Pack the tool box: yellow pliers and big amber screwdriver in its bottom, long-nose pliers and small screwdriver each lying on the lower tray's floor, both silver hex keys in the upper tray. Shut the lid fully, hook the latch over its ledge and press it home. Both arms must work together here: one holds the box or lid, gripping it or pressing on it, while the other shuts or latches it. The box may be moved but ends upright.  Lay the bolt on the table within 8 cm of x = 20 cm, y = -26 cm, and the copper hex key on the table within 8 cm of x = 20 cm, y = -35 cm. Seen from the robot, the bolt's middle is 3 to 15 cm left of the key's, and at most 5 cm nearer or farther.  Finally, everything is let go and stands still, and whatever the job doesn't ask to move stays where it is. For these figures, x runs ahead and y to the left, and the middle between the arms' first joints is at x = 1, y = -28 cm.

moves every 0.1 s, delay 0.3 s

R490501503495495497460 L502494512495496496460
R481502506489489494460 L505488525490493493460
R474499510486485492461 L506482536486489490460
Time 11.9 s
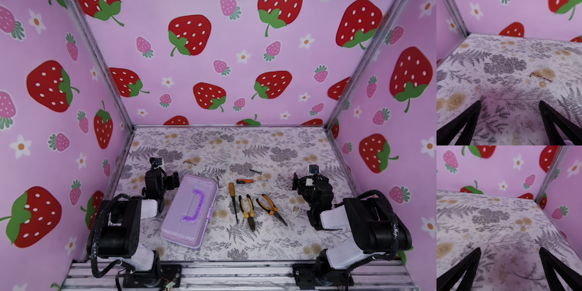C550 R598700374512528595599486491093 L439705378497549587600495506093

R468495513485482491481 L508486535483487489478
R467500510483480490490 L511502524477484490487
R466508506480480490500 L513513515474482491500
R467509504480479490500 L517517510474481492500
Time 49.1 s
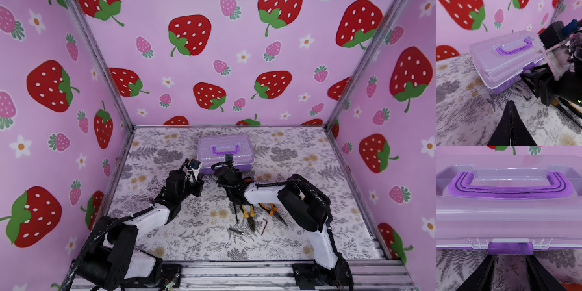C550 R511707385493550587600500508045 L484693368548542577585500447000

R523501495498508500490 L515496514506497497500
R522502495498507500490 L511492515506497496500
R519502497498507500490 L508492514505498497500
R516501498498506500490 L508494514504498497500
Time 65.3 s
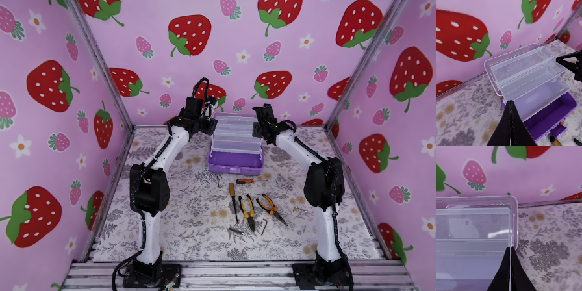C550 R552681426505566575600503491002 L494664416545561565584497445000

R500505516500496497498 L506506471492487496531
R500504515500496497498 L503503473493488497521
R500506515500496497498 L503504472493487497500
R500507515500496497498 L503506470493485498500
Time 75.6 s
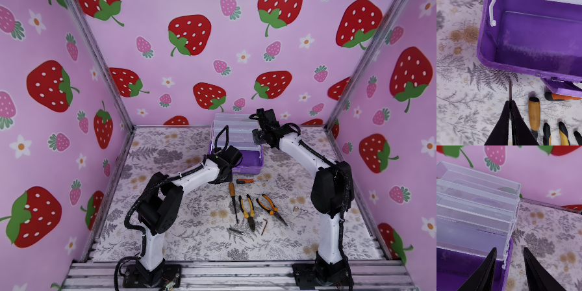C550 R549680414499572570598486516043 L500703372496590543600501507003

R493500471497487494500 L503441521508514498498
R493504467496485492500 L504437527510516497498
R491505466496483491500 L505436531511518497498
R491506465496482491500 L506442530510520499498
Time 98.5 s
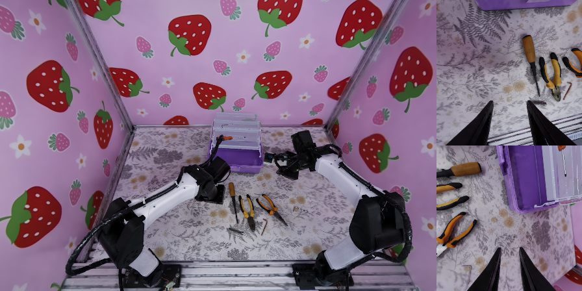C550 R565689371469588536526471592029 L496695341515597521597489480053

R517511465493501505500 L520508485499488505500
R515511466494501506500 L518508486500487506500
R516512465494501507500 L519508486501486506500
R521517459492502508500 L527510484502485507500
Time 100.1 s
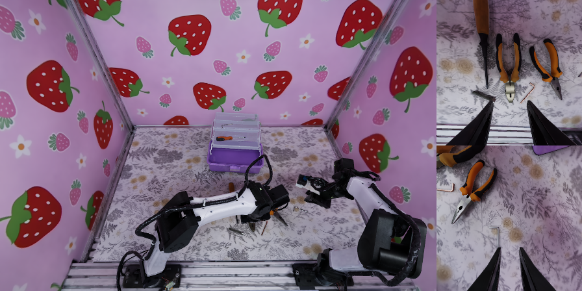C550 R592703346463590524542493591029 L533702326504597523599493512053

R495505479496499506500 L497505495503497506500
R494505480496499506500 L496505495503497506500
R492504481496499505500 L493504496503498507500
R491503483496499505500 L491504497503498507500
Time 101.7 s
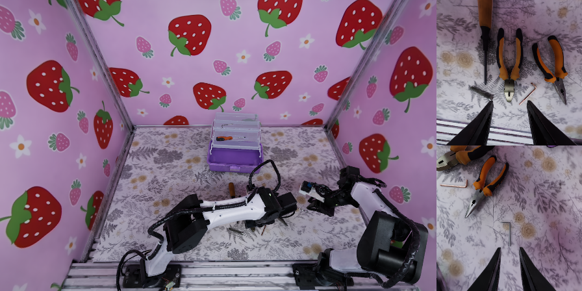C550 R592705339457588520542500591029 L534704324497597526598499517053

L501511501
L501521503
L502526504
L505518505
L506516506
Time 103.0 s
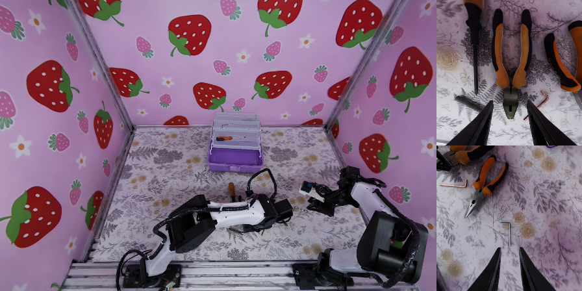C550 R592705339457588521542499591029 L534715324497597526598499517053

L500510507
L501506506
L501503506
L501502505
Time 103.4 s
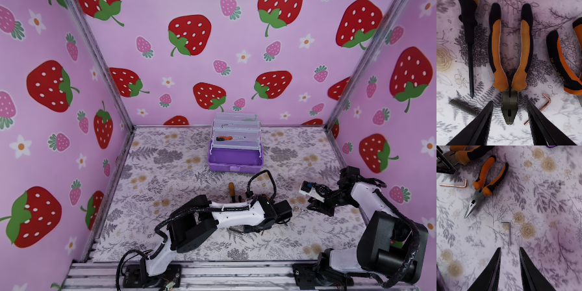C550 R592705339457588521542499591029 L534717324497597526598498517053

L500502505
L500502505
L500502504
L500502502500501501460
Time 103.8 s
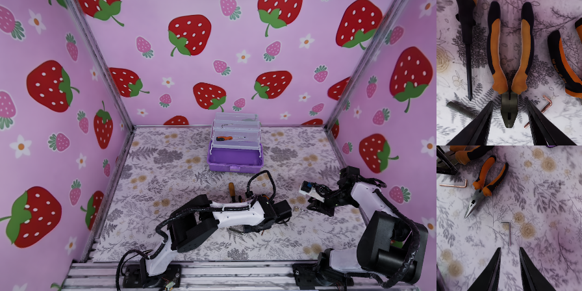C550 R592705339457588521542499591029 L534718324497597526598498517053

L501501501500501500460
L501500500500500500465
L502499500500500500475
L502499500500500500475
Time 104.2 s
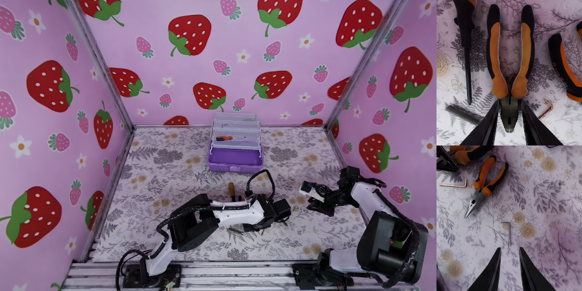C550 R592705339457588521542499591029 L534719325497597526599498517031

L502499500500500500475
hold
hold
hold
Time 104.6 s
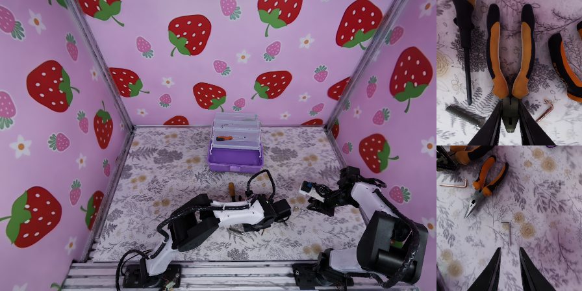C550 R592705339457588521542499591029 L534719325497597526599499517026

hold
L500480500
L499461500
L497443506499504499490
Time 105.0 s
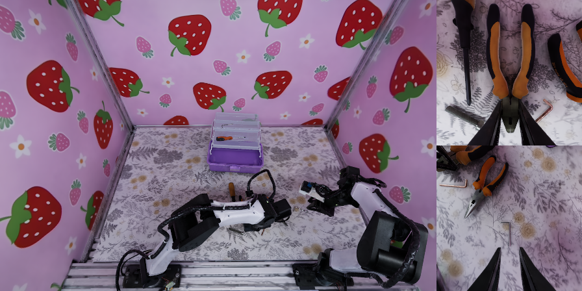C550 R592705339457588521542499591029 L534719325497597526599499517026

L493433512499509499490
L486440520498516500490
L480448527498521500490
L479457530498526500490
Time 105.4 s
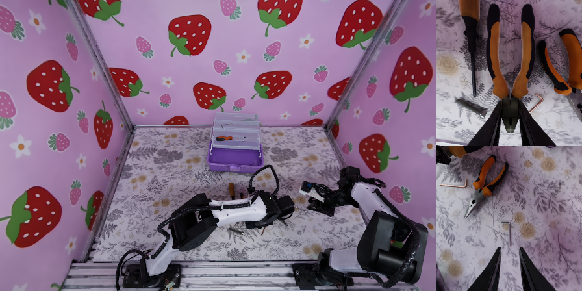C550 R592705339457588521542499591029 L535712326496597525599500515026

L482462530498529500490
L487463530499531499490
L490462530500532497490
L491463531501532496490
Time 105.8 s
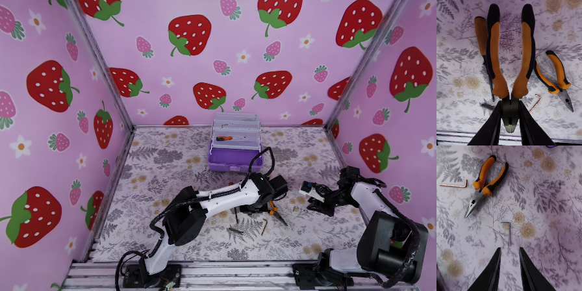C550 R592705339457588521542499591029 L529702336496598522600504499026

L490465531501532496490
L491467531502532496490
L493469532503532495490
L494474531504533495490
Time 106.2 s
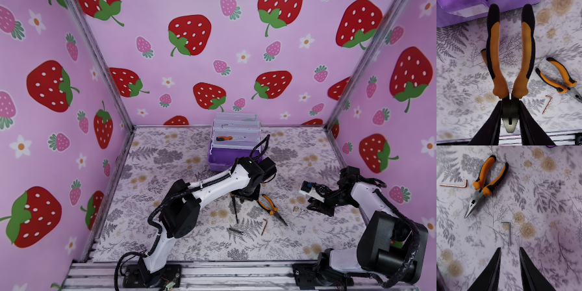C550 R592705339457588521542499591029 L524697347499598518596506472026

L494477532504533496490
L494481532505533496490
L496482534506532496490
L496485533506532496490
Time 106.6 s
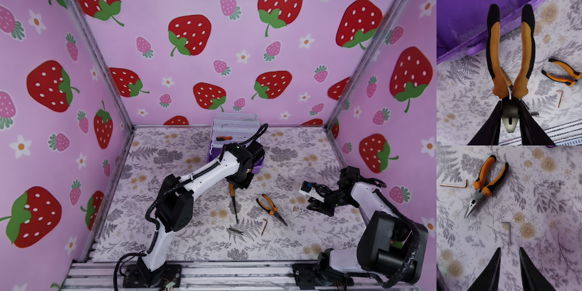C550 R592705339457588521542499591029 L518692357505598517585505447026

L498485535507532496490
L498485535508532496490
L498485535509532495490
L498486534510532495490
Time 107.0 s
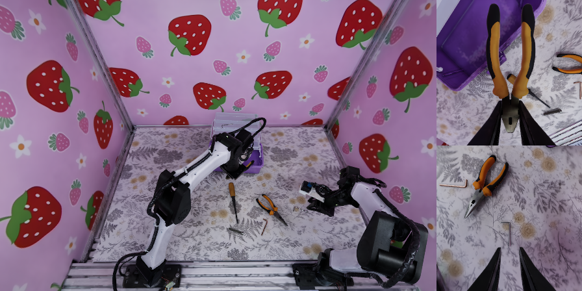C550 R592705339457588521542499591029 L513690368509598517567507426026

L498487534511531495490
L500488536512531495490
L502488538513531495490
L507486530512524494490
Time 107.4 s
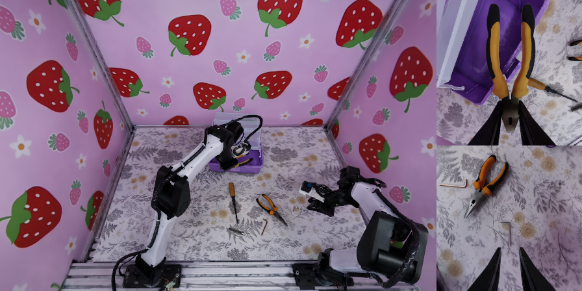C550 R592705339457588521542499591029 L508690378512598517544510411026

L508485527512522493490
L509484524511520493490
L509483526511519492490
L510483523510515492490
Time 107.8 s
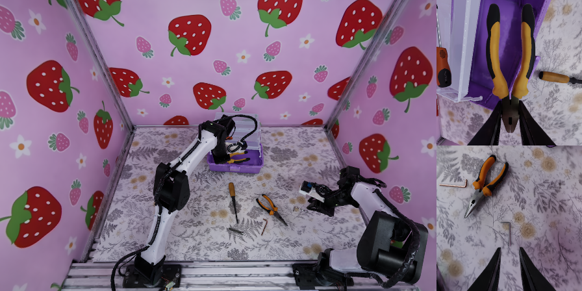C550 R592705339457588521542499591029 L504692387514597519521516404026

L508484521509513492490
L510483518509512492490
L511483517509511492490
L511483517508510492490
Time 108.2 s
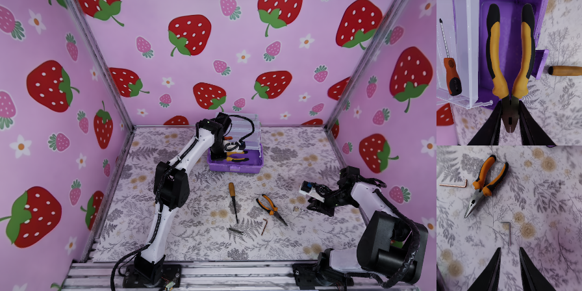C550 R592705339457588521542499591029 L502693392517596520506520402026

L511483518508510492490
L510483518508509491490
L509484513507508492490
L510483509506506492490
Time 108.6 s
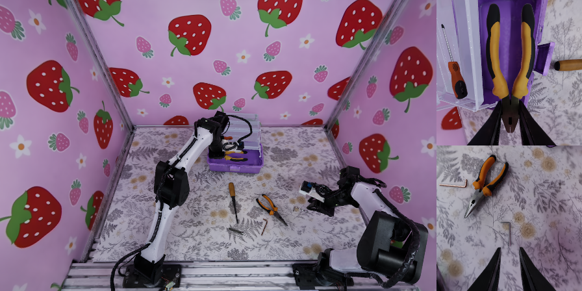C550 R592705339457588521542499591029 L502693395518596522497523403026

L512483508506505492490
L514483508505503491490
L513483508505503491490
L513483508505502491490
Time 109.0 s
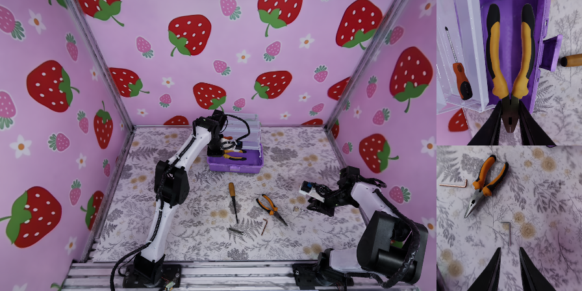C550 R592705339457588521542499591029 L500693397519596522492524403026

L511484507505502492490
L508486505504501494490
L505488504503500496490
L502489502503500498490
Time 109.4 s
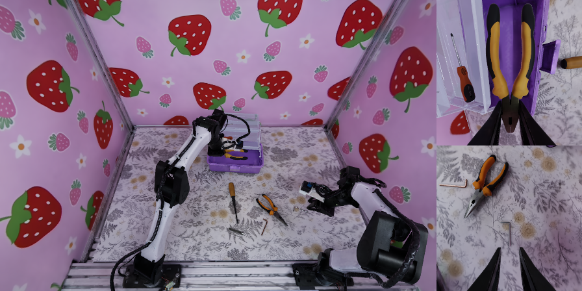C550 R592705339457588521542499591029 L502692398523595523491525404026

L500491501
L499494500
L499494499
L498495498
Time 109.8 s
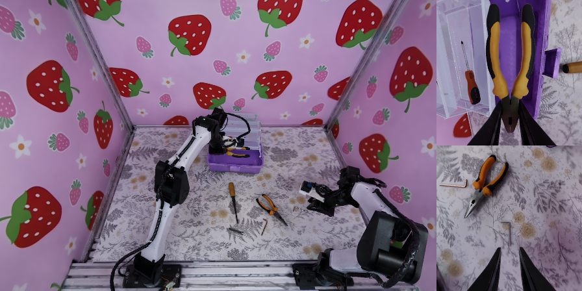C550 R592705339457588521542499591029 L504691399527593525491528404026

L498495498
L498495498
L499497498
L499501498
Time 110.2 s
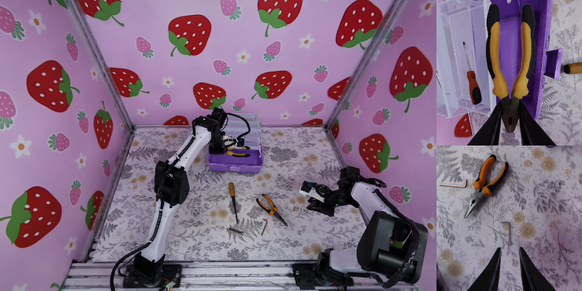C550 R592705339457588521542499591029 L504690399527593526491529405026

L499504498
L499504499
L499502500
hold
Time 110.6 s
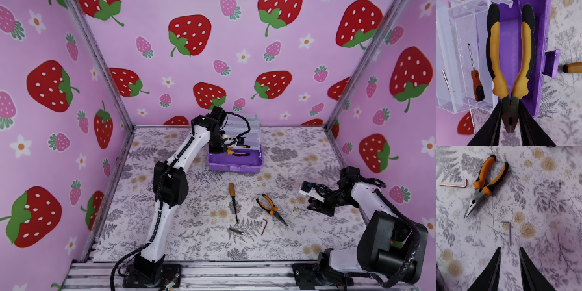C550 R592705339457588521542499591029 L504689399527592527492530405026

hold
R497514502 L499516501496500502490
R493529504 L499530501493500504490
R494528505 L500530501493500504490
R495523508 L500544501490500505490
R498515513504501499500 L498551499488500506490
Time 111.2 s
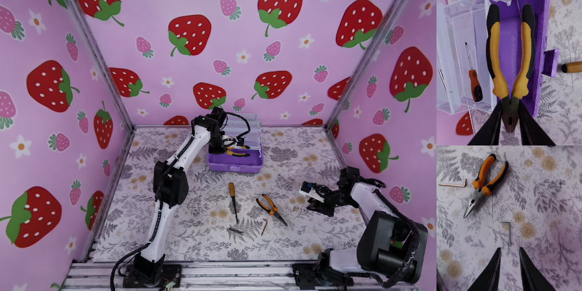C550 R592707338457588520542500591029 L504689399527593526491529405026

R497514512503500499500 L499551499488500506490
R496514508 L498546498490500505490
R496512508 L498539498491500505490
R496510507 L498533497493500504490
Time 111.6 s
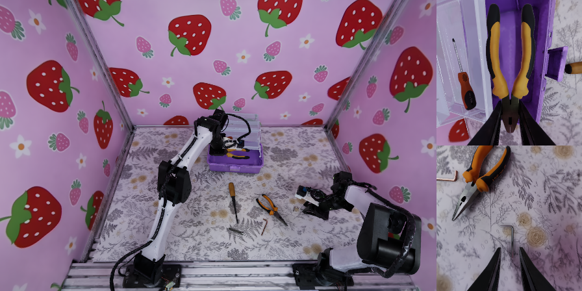C550 R590715338457588519542501591029 L504696400525595521491524403026

R496508506 L498532498493500504490
R497506505 L497530496493500503490
R499503505 L498531496494500503490
R499502504 L498531496494500503490
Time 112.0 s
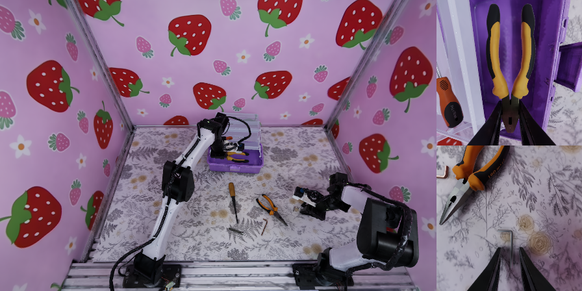C550 R589718340457588519542501591029 L504702400522596517490519402026

R499502503 L498532497495500503490
R499502502 L498529498496500502490
R499502502 L498528498496500502490
R499502502 L498522498496500502490
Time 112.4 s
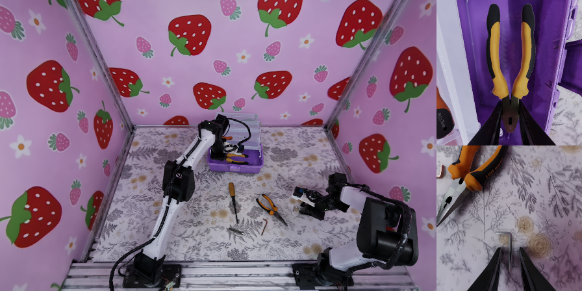C550 R589719340457588520542500591029 L504705400521597515490517402026

R499502502 L499515500
R499502501 L499514500
R500502501 L499514500
R500502500500500500471 L499515500
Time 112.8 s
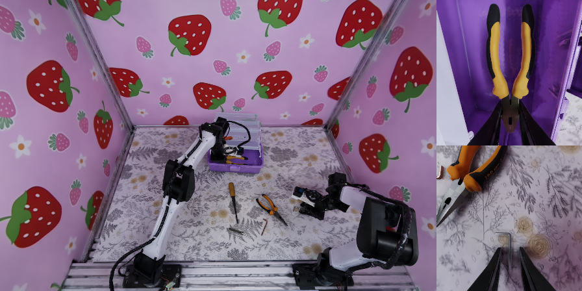C550 R589719340457588520543500590029 L504709399520597513490515402026

R500502500500500499471 L499515499
R501502500500500499487 L499514498497500501490
R501502500 L499510499
R501502500 L499504499
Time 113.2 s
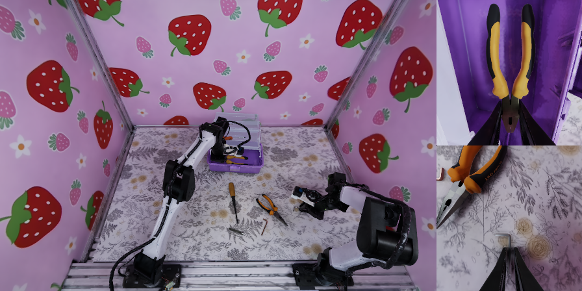C550 R588719341456588520543500590008 L504709399520597513490516402026

R501502500
R501502500 L500499500500500500514
R501502500 L500499499500500500510
R501502500 L500499499500500500509
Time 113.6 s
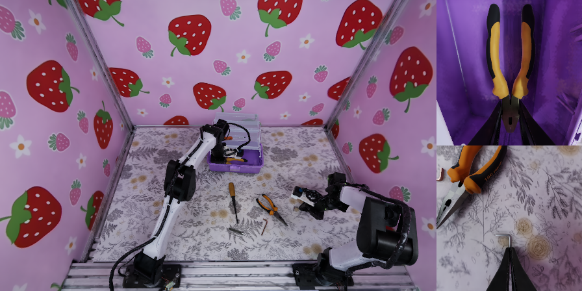C550 R588719341456588521543500590003 L504713399519597511490513401026

R501502500 L499500497
R501502500 L499501496
R501502500 L499500496
R501502500 L499501497
